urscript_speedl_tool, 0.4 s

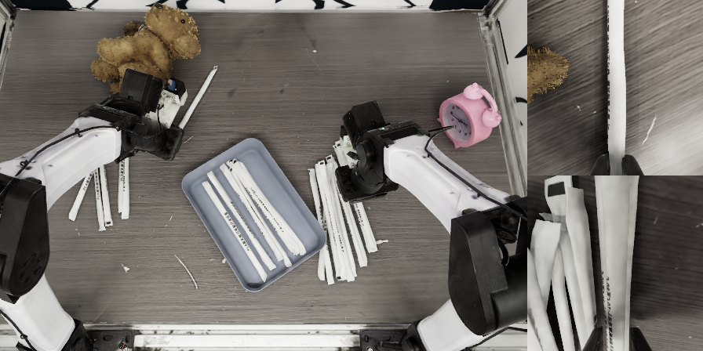R 188 818 241, 0 100 -1, 97 0 23, 16. L -194 822 358, 17 93 32, 91 -2 -42, 7. Camera 843, 0 95 32, 100 0 0

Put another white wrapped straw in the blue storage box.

speedl(in_tool([0.001, 0.002, 0.001, 0.00, 0.00, -0.02]), a=5) # right
rq_move(209) # right
speedl(in_tool([0.011, 0.015, -0.025, 0.00, -0.01, 0.00]), a=5) # left
rq_move(238) # left
